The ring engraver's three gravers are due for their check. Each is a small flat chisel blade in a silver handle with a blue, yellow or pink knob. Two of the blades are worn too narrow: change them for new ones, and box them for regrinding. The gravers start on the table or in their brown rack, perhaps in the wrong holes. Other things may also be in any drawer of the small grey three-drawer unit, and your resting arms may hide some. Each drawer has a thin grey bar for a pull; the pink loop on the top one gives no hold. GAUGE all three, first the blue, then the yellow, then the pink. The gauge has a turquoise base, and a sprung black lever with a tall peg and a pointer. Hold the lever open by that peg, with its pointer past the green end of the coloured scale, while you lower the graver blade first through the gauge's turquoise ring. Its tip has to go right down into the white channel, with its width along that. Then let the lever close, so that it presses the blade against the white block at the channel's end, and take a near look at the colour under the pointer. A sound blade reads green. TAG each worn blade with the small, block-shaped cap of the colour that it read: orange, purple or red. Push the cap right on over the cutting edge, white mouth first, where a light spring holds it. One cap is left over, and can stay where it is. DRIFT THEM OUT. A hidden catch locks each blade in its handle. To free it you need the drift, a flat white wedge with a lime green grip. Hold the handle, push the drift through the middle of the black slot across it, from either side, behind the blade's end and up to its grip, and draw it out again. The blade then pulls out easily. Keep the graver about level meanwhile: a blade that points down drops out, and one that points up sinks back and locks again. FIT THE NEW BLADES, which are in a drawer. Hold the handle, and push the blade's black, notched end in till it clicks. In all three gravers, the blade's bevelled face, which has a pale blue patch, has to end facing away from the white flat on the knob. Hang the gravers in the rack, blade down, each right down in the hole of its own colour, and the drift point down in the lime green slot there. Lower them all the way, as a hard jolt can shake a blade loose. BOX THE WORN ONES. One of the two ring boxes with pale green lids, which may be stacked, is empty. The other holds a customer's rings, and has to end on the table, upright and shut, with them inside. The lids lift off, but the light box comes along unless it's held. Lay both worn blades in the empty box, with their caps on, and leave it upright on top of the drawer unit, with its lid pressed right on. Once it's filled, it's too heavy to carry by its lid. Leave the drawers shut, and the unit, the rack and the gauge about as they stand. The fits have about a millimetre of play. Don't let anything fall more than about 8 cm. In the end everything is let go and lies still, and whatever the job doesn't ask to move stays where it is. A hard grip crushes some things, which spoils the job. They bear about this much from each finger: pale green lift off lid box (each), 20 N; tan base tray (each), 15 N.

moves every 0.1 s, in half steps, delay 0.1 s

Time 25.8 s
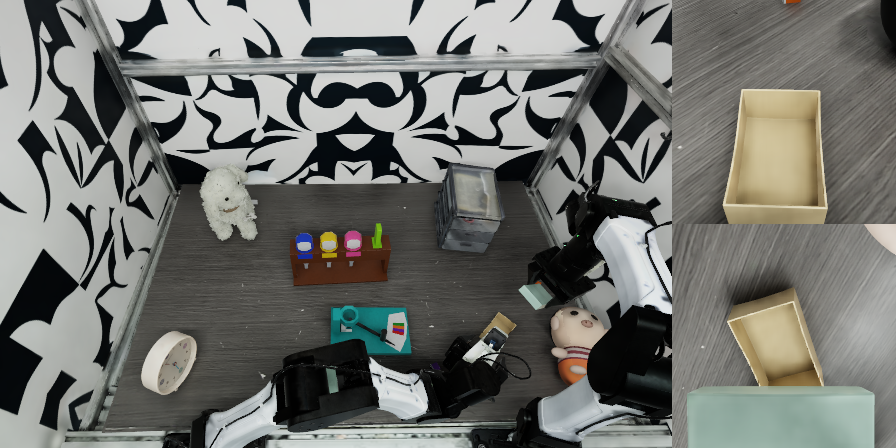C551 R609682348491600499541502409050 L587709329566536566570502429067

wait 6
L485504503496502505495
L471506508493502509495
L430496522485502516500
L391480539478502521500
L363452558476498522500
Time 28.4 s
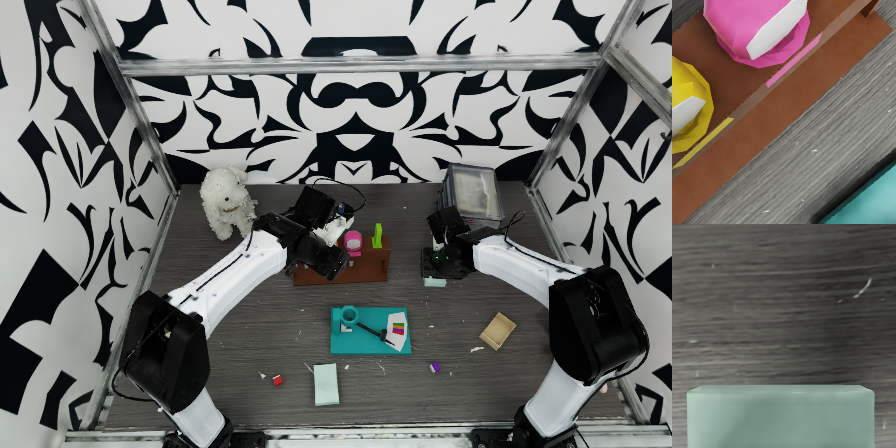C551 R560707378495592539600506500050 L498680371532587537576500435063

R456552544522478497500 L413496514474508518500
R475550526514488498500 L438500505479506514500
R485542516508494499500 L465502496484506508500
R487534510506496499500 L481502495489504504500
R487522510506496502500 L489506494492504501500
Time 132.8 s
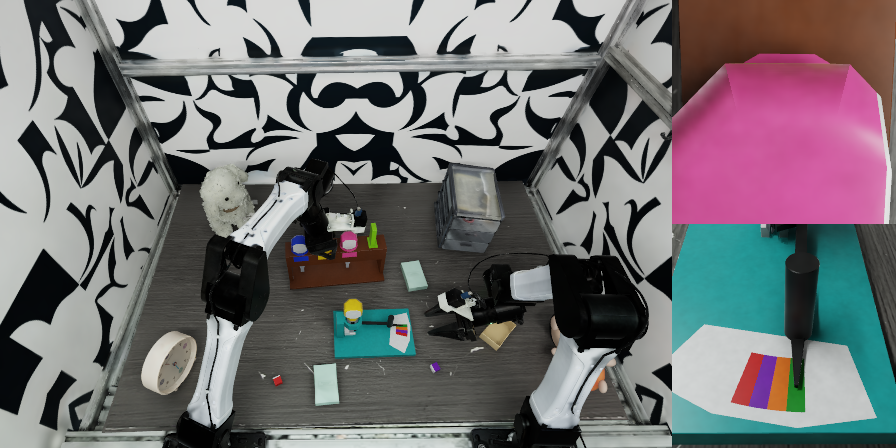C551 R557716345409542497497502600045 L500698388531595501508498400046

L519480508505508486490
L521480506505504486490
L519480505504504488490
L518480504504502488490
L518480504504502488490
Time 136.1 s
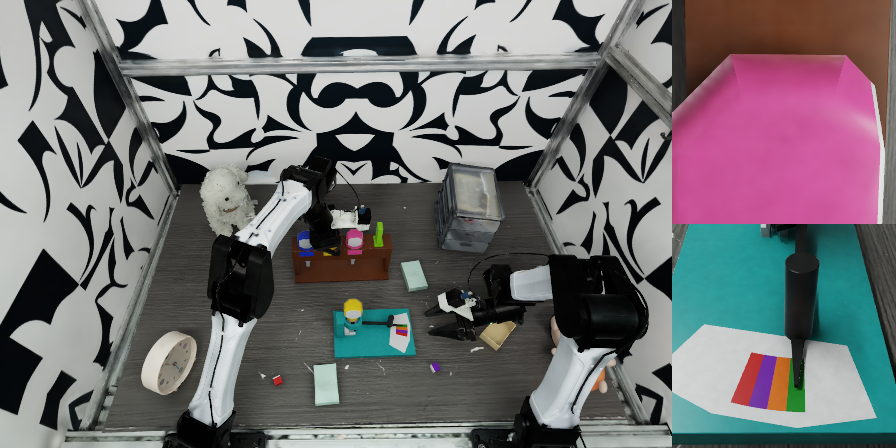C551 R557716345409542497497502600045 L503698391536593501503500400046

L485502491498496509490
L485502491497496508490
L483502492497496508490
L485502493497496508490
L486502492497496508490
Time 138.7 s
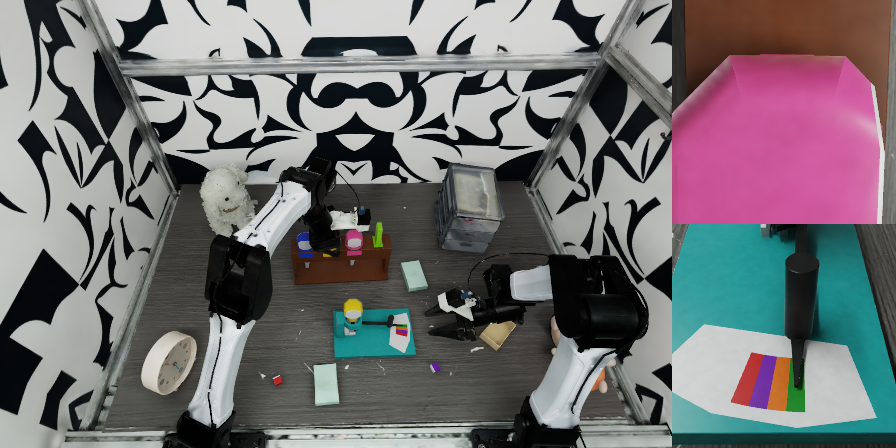C551 R557716345409542497497502600045 L503698390535594502504501400046

L500504500
L503504502499500494514
L504504501499502494500
L506506505501500493516
L511512511502500491508
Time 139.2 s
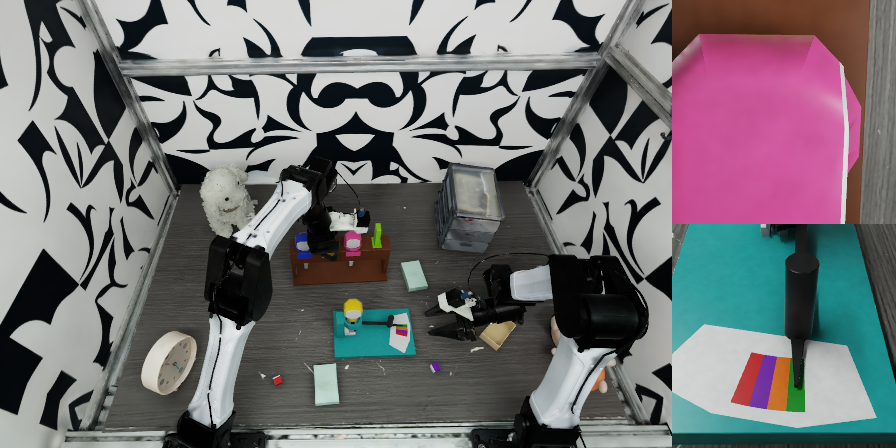C551 R557716345409542497497502600045 L501697388531595501504500400061

L511512509501500493505
L510510503498502493500
L507498498
L502490497495502496500
L500476497
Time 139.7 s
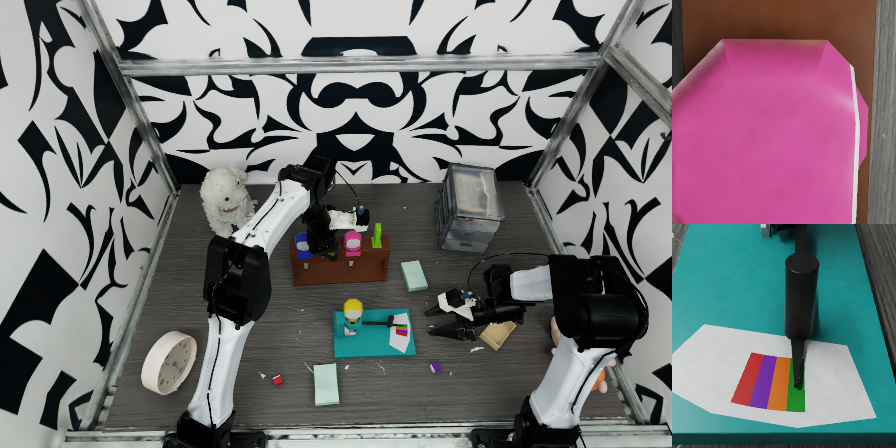C551 R557716345409542497497502600045 L501696389532595502504501400067

L500470500
L497466500500500497500
L497466500501500496500
L498468486504500495500
L501460476508500493500
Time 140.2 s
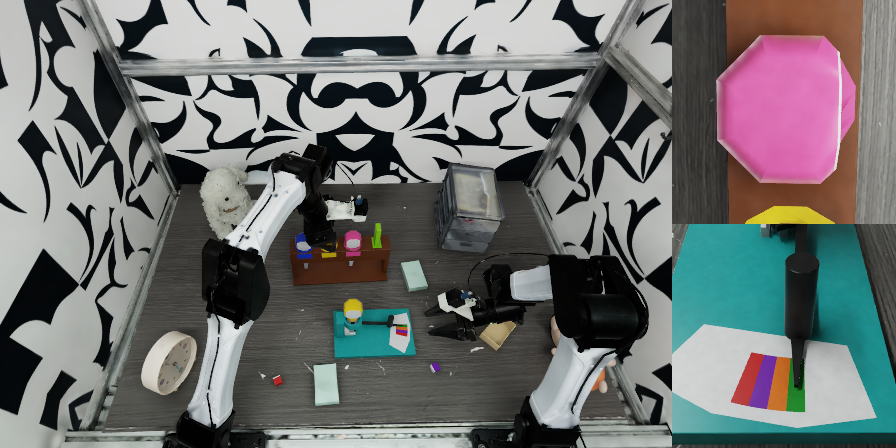C551 R557716345409542497497502600045 L500688389534594505504503400067

L507464432505498494487
L516468401505498494487
L522484370501498496492
L532494361499500494500
L529502371498498496500
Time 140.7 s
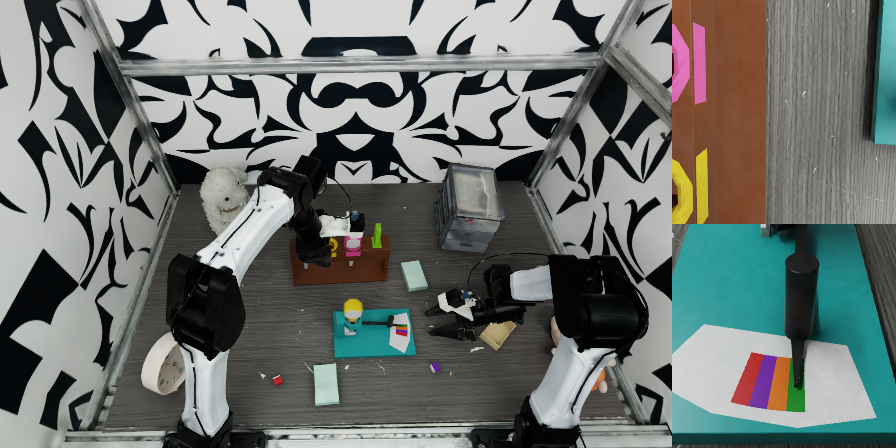C551 R557716345409542497497502600045 L498681369535594504503503400055

L523506386497496498500
L520508419498496499500
L514512443
L511514473499496502500
L508516486
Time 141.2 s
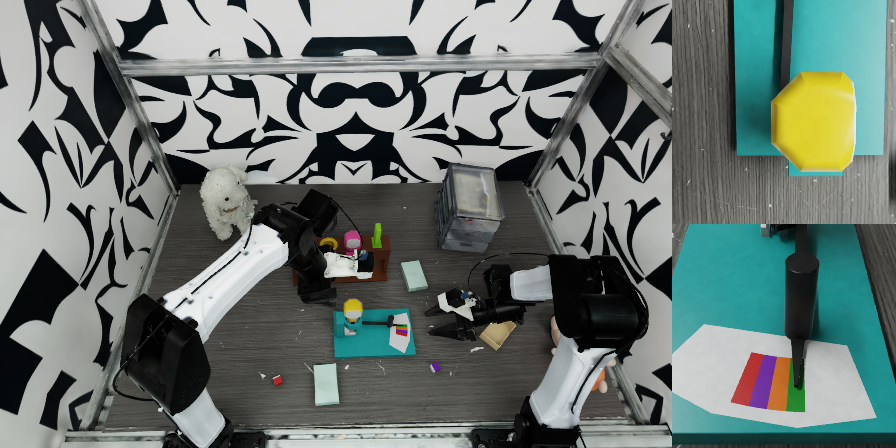C551 R557716345409542497497502600045 L501679346536593501500501400054

L507514498
L506516499
L506514502
L506512502
L506512502
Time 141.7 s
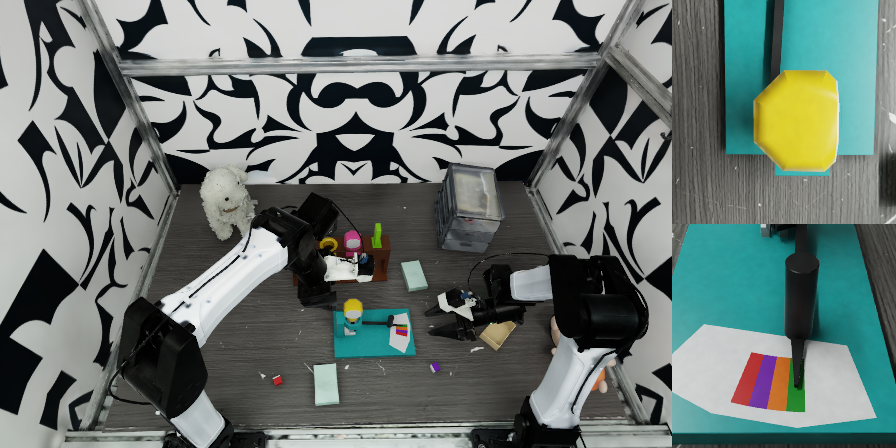C551 R557716345409542497497502600045 L501680345536593501501500400054

L506512502
L506512502
L503508502
L502506504
L502506501
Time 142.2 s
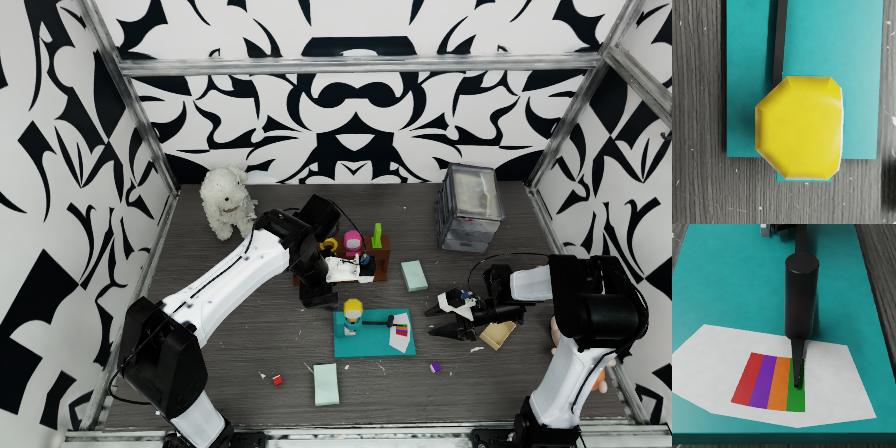C551 R557716345409542497497502600045 L502681345536593502502501400054

L500506500
L500506500
L500504500
L500504500
L500504500
L500504500
L500504500
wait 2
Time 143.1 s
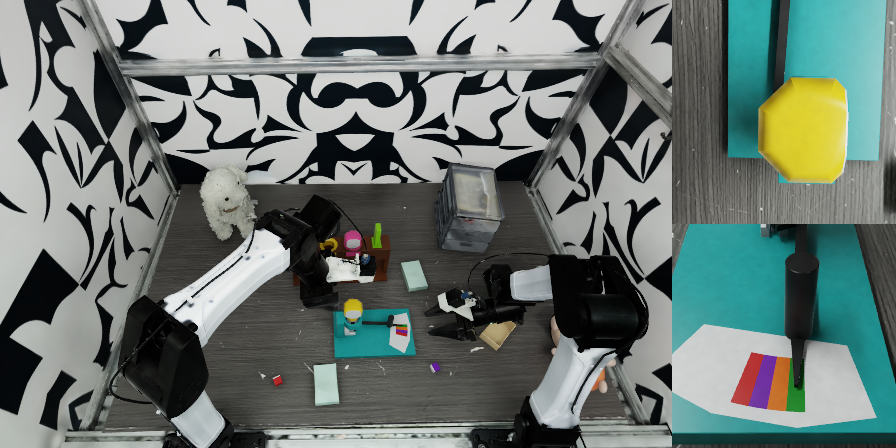C551 R557716345409542497497502600045 L502681346536593502503501400054

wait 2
L514498501
L530496503500498500500
L555498505506498495500
L569496508512498491500
L554504506514496488500
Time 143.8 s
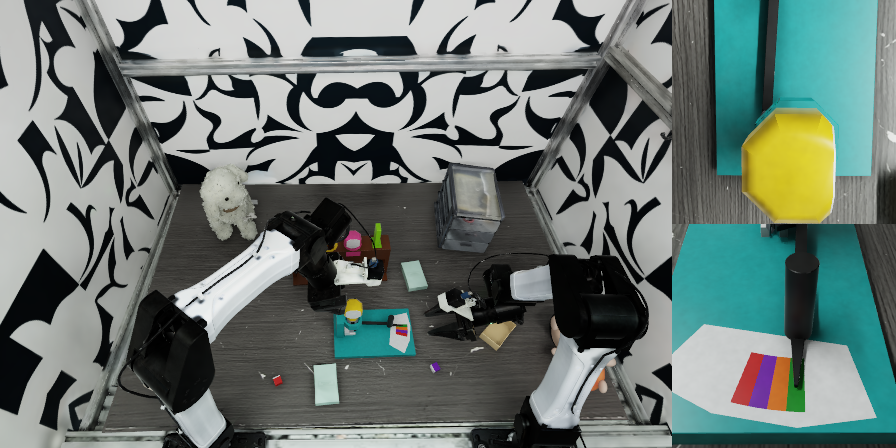C551 R557716345409542497497502600045 L507683344535594500501500400054

L532516507510496490500
L512520507506496495500
L504508508505496496500
L507494511506496495500
L504492508505496496500
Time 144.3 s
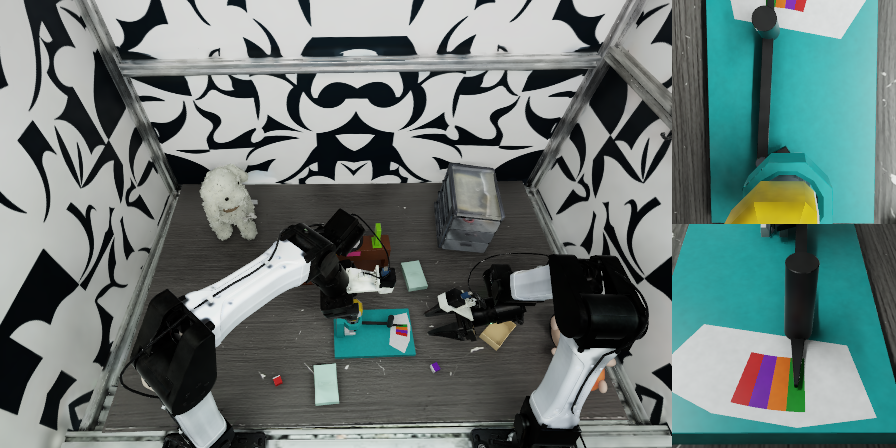C551 R557716345409542497497502600045 L512686344537593503500503400054

L501494506505496496500
L501494506
L502502504501498498500
L505506504500500500500
L506514502498500503500
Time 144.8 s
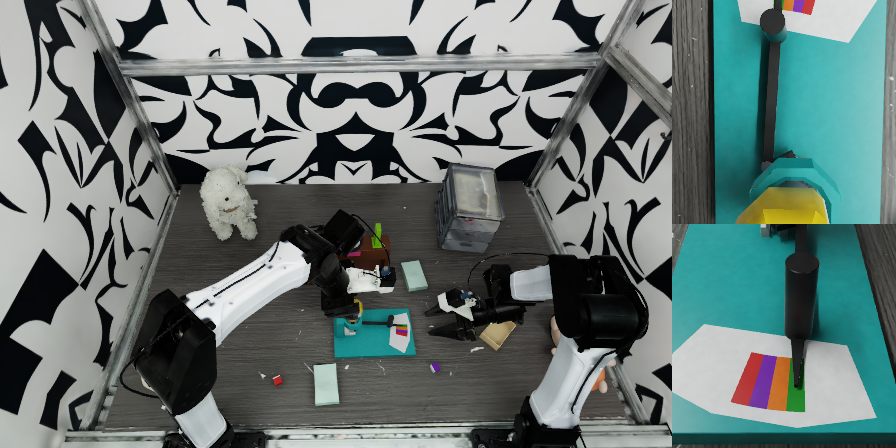C551 R557716345409542497497502600045 L512687344538593504501503400054

L506524502495500504500
L508532503492500507500
L506534505492500507500
L508522503495500504500
L506508505
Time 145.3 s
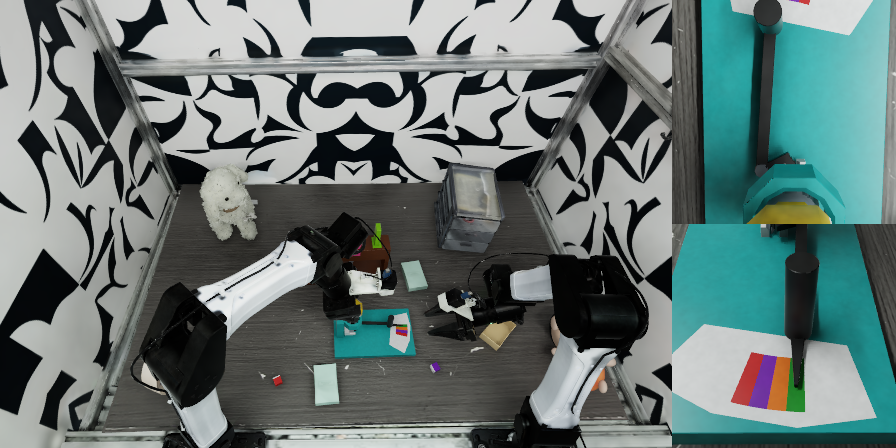C551 R557716345409542497497502600045 L512692344535594500501500400054

L505500504
L505498504
L505500504
L506500502
L506498502
L505498504
L503498502
L503498502
L502496501
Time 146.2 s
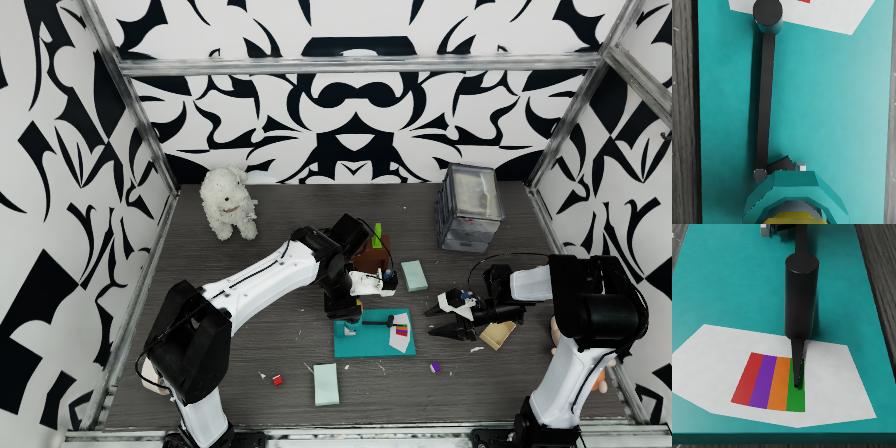C551 R557716345409542497497502600045 L513693345534594500502499400054

L502496501
hold
hold
hold
hold
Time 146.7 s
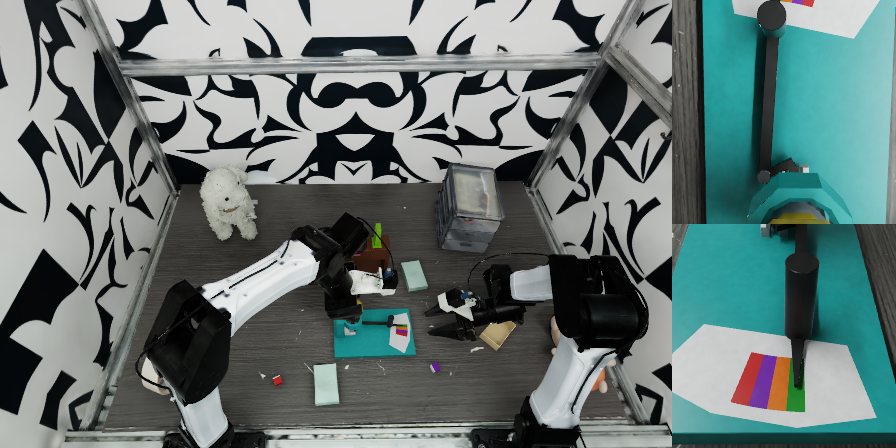C551 R557716345409542497497502600045 L513692345535594500502500400054

L500500500500500500488
L501500498500500500488
L501500498500500500493
hold
hold
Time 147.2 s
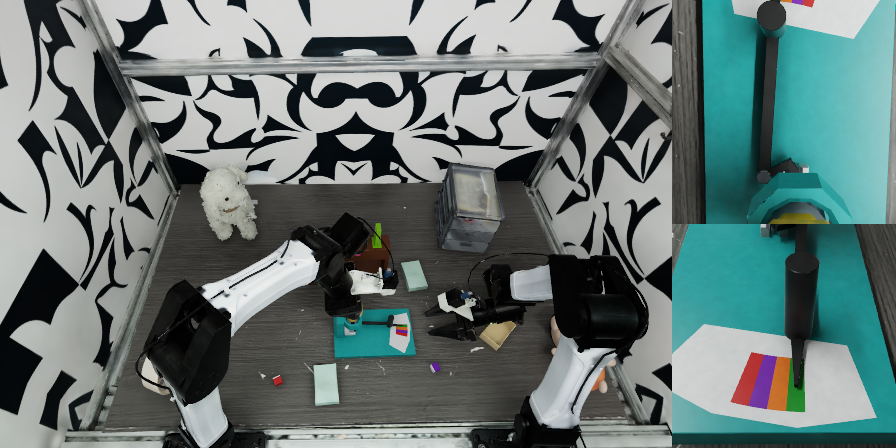C551 R557716345409542497497502600045 L513692345535594500502500400043

hold
L498500499500500500494
L498500499500500500494
L500500500500500500491
L500500500500500500494
L500500500500500500465
L500500500500500500467
